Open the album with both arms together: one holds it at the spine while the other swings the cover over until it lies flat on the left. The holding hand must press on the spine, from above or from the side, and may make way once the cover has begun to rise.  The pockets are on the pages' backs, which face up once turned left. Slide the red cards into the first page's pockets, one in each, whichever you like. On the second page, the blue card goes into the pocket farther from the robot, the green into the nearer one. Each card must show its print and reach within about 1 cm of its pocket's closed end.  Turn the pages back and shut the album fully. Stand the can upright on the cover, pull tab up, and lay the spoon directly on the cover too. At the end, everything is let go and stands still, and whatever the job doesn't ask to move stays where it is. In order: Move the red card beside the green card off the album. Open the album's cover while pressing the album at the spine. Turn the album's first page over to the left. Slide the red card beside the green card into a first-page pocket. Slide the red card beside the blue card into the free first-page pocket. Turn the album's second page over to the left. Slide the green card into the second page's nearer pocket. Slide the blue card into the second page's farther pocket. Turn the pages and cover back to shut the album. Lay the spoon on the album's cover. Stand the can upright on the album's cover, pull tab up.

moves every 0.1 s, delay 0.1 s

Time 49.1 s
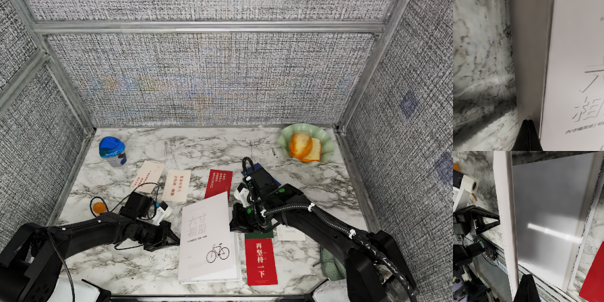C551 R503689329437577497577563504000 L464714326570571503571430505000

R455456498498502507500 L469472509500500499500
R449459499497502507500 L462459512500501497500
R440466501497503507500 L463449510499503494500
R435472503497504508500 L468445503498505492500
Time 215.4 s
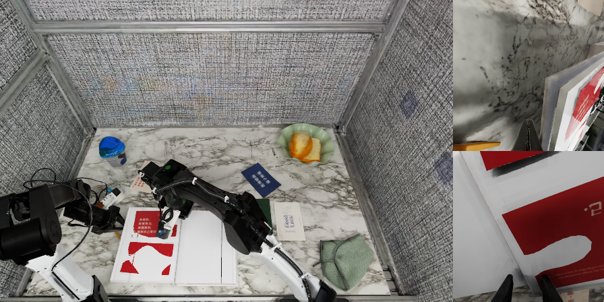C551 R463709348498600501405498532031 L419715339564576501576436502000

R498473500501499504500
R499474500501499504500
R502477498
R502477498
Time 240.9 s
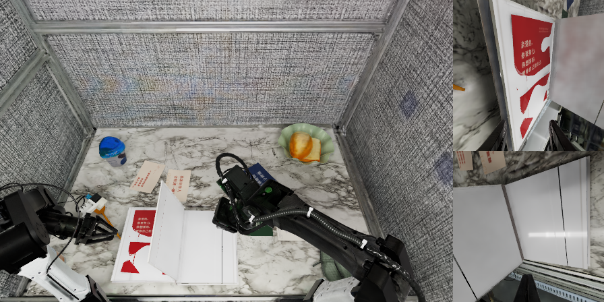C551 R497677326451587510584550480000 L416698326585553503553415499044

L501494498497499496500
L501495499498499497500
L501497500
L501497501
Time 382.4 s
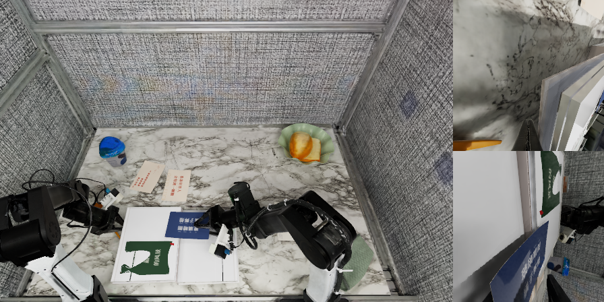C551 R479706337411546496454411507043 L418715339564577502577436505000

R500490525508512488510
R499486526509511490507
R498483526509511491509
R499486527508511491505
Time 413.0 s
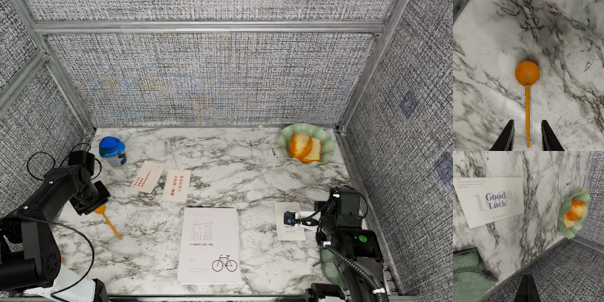C551 R571680337505577564505436577000 L393701352483597517573501569028

L501500498
L501500498
L501500499
hold
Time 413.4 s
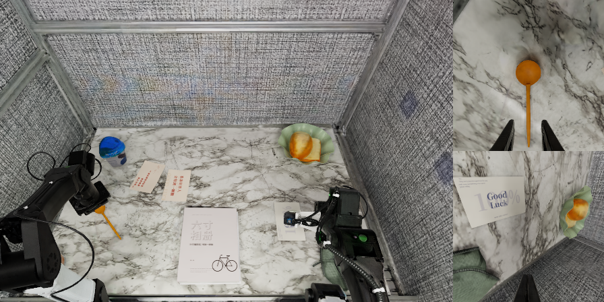C551 R572680337506577563506436577000 L393701351483597516573501569028

hold
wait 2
L502514498501499500500
L504527496
L504531495
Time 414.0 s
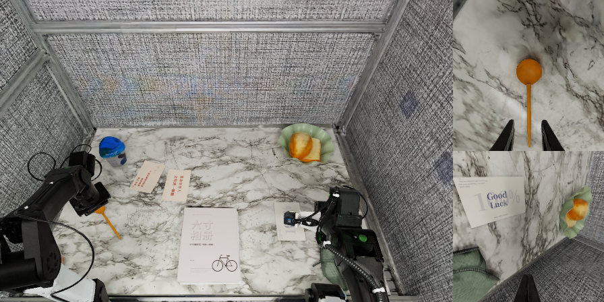C551 R572680337506577563506436577000 L393704350483597515573502569028

L502527502
L500520510505499501500
L499517513505499501500
L500514511505499501500
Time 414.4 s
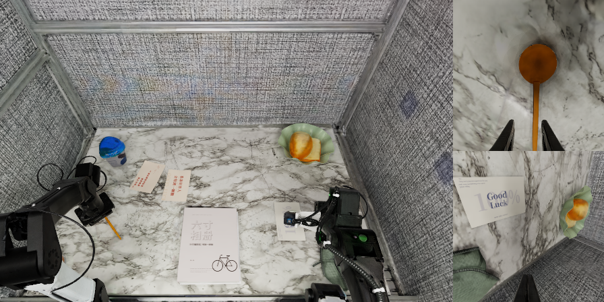C551 R572680337506577563506436577000 L394713347484598512572503569028

L500511510504499501500
L500509508504500501500
L500509508504500501500
L500508506503500501500
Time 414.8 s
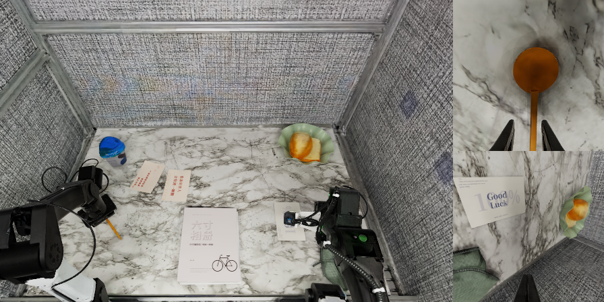C551 R572680337506577563506436577000 L393717348484598513571502570028

L500507506
L500507506
L500507505
L500505505
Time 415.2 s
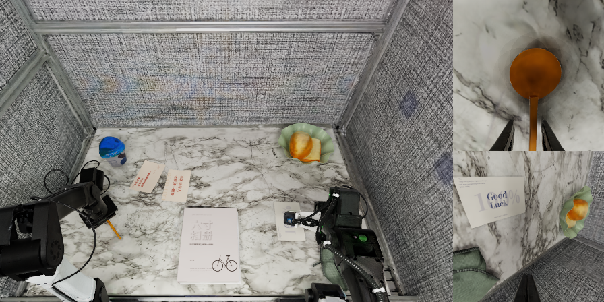C551 R572680337506577563506436577000 L393720349484598514571502570028

L501505504
L501505502
L501505502
L501505501
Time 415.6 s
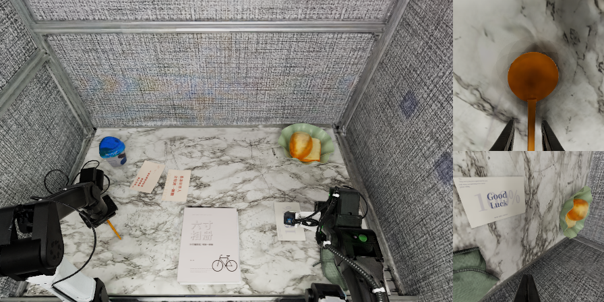C551 R572680337506577563506436577000 L393720349483597515571501570028

L501505501
L501505501
L501505500
L501505499
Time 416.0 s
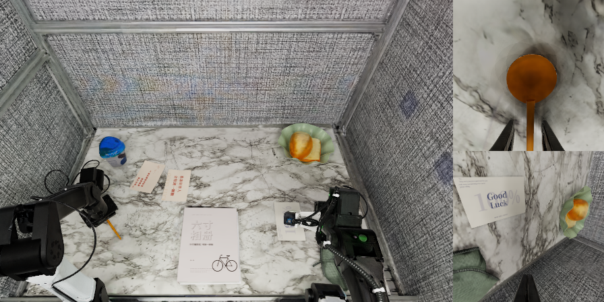C551 R572680337506577563506436577000 L393720350483597516571501570028

L501505499
L501505498
L501505498
L502505497
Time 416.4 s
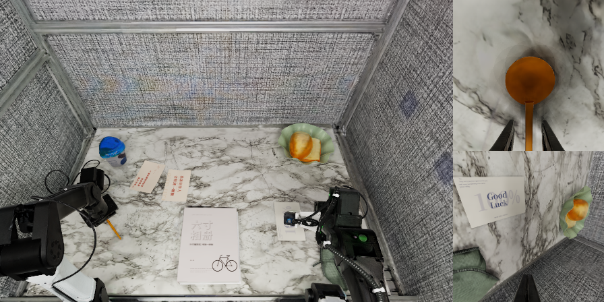C551 R572680337506577563505436577000 L393720350482597517571501570028

L502505497
L502504497499500499472
L502504497499500499472
L502501494498500498489
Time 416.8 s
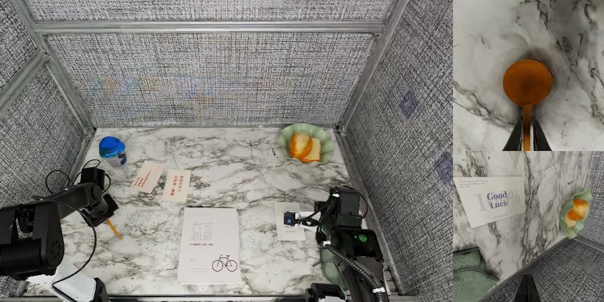C551 R572680337506577563505436577000 L393720351482597518571500570009

L502501494497500498495
L502501494497500498495
L502501494497500498495
L502496494497500498495
L502491494497500498495
L502478494497500498495
L502464495
L502465498
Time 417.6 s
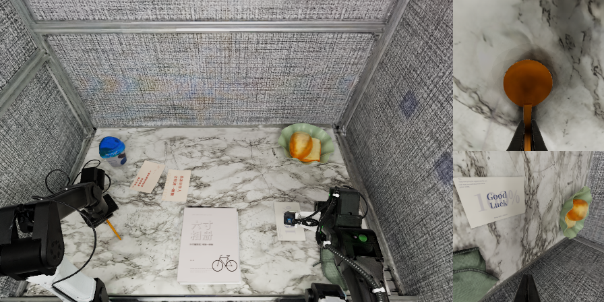C551 R572680337506577563505436577000 L393719349482597515571502570006

L501468503503500499495
L501476504504500499495
L501481503503500499495
L500482506504500499495
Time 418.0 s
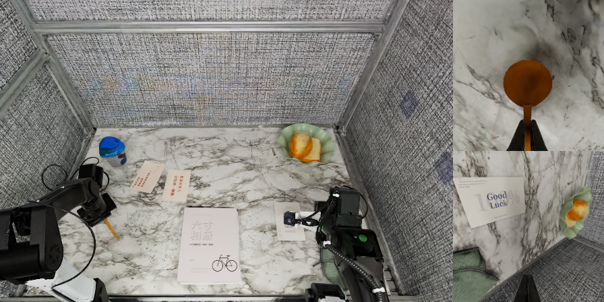C551 R572680337506577563505436577000 L394715348483598512571504570006

L500481507505500499495
L500483508505500500495
L500488506504500500495
L500495503
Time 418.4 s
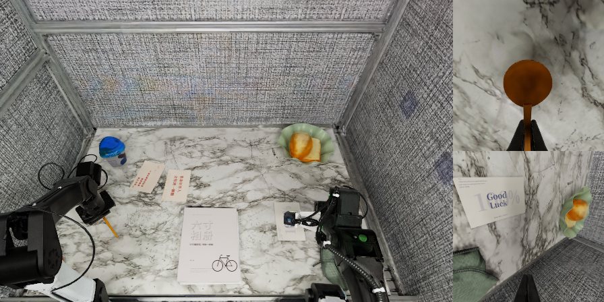C551 R572680337506577563505436577000 L394711349483597515572502570006

hold
hold
hold
hold
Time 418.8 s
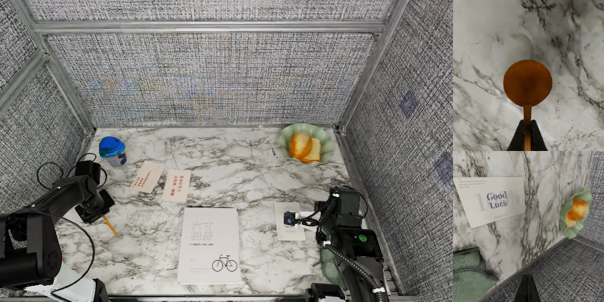C551 R571680337506577563505436577000 L394711349483597516572501570006

L505490498
L511480495500501500495
L523473492500504500495
L532472490500506500495
L537475486499506500495
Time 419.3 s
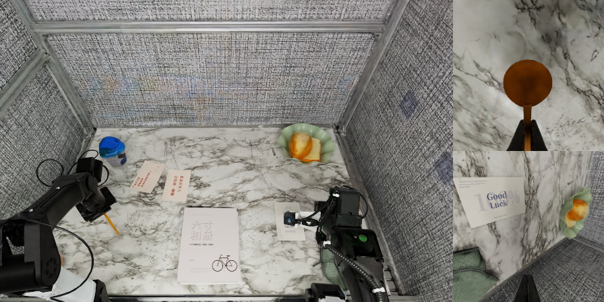C551 R571680337506577563505436577000 L398705349484597518574500568006

L528484485497504500495
L528489485497503501495
L530491486498504502495
L537491487498506502495
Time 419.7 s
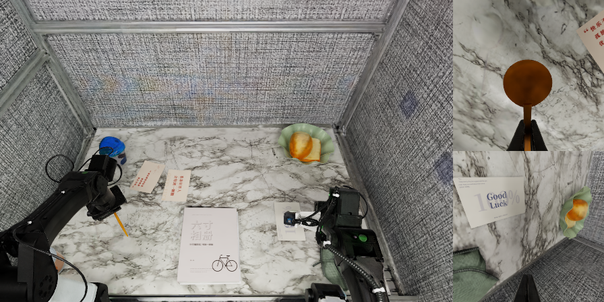C551 R571680337506577563505436577000 L410699347486597519579499562006

L529491490499504502495
L527492491500504502495
L529494491500504503495
L535494490500506503495
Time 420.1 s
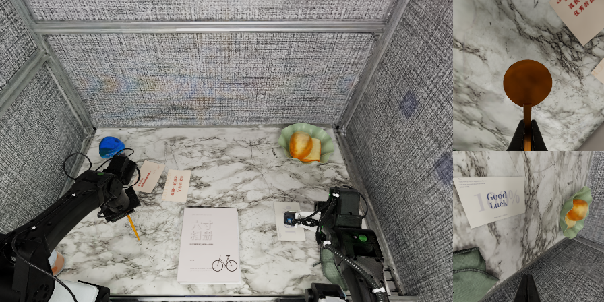C551 R571680337506577563505436577000 L422697344489598519584499555006

L529494493500504502495
L527497494500503503495
L529500493500504503495
L535502492499506504495
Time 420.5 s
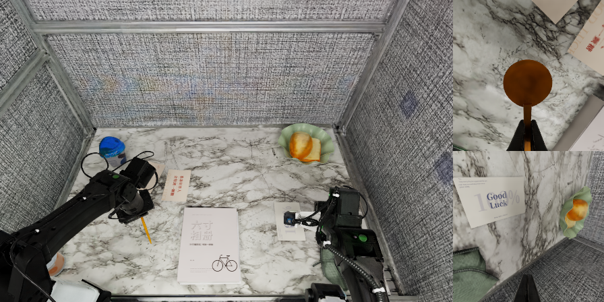C551 R571680337506577563505436577000 L435694342491597521588498548006

L528503494499505504495
L528504496499504504495
L529504495499505504495
L535504494500506504495
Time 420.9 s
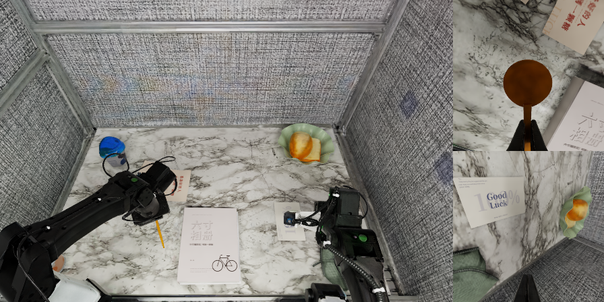C551 R571680337506577563505436577000 L447694340493597522592498540006

L529505495500505504495
L528505496500505504495
L530506496500505504495
L535507496500507504495
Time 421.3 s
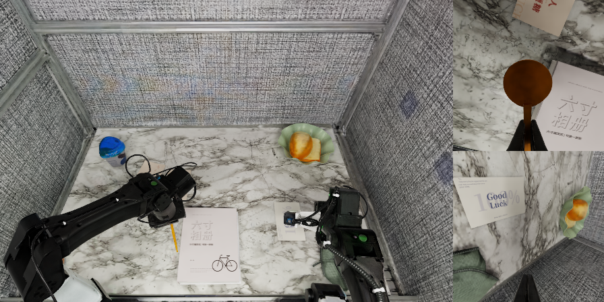C551 R571680337506577563505436577000 L459694338495597522595498532006

L529507496500506504495
L528508496500506504495
L530509496500506504495
L536510496500507504495
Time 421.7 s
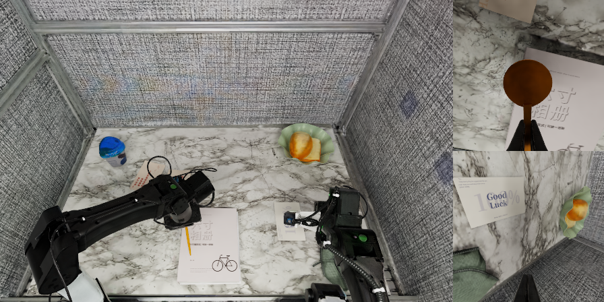C551 R571680337506577563505436577000 L471694337497597522597498524006

L529510496500506504495
L528512496501506504495
L529515496501507504495
L535517497501508504495
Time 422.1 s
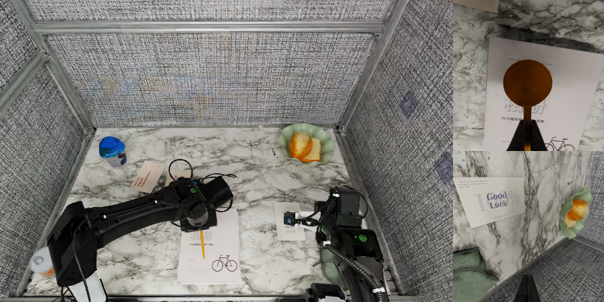C551 R571680337506577563505436577000 L483696335499597523599498516006

L530516497501507504495
L525518499501506504495
L519519500501505503495
L518521501501504503495
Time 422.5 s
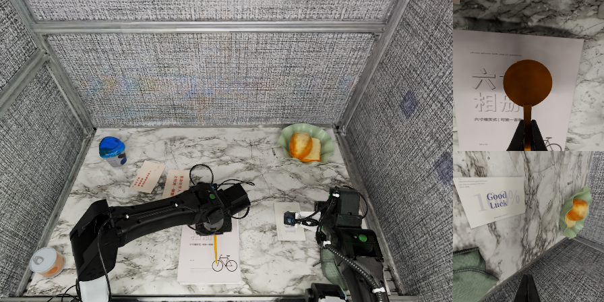C551 R571680337506577563505436577000 L494699333499598522600499508006

L515521500501504503495
L510516501502503503495
L506515501502503503495
L504515502502502503495
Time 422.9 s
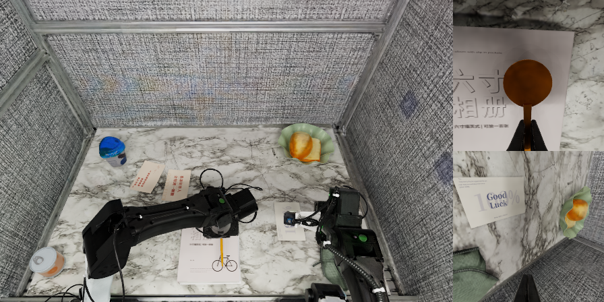C551 R571680337506577563505436577000 L498703333500598522600499505006

L503517503502502503495
L502519503501502503495
L501517502501502503495
L499518501501502504495
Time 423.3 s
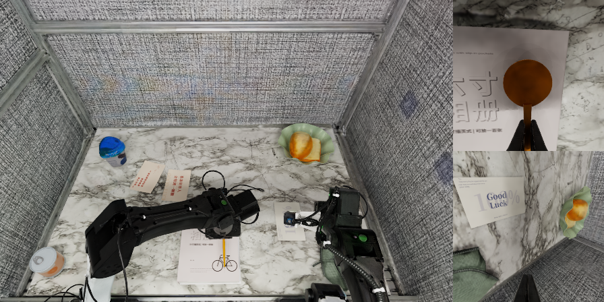C551 R571680337506577563505436577000 L500705333501597523600498505006

L497520500501502504495
L496521500501502505495
L494520499500501505495
L493518499500501506495
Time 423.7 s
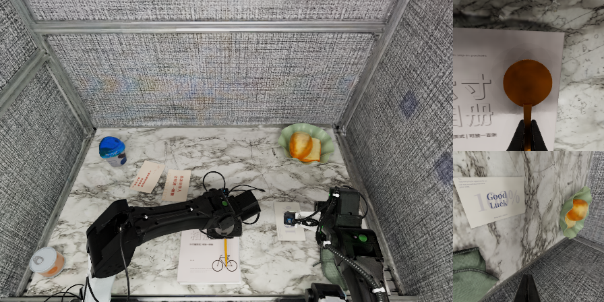C551 R571680337506577563505436577000 L501706333502597523600497505006

L492517499500501506495
L492516498500501506495
L492516498500501506495
L493514498500501505495
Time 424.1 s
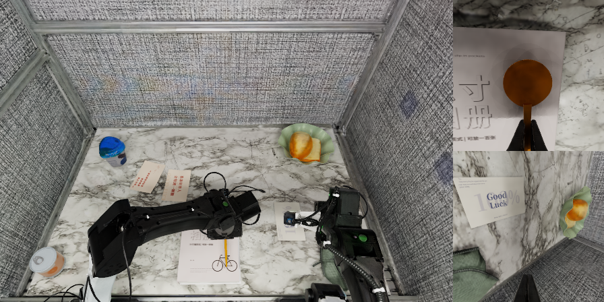C551 R571680337506577563505436577000 L501708333501597523600498504006

L495508500500501503495
L498502501
hold
hold
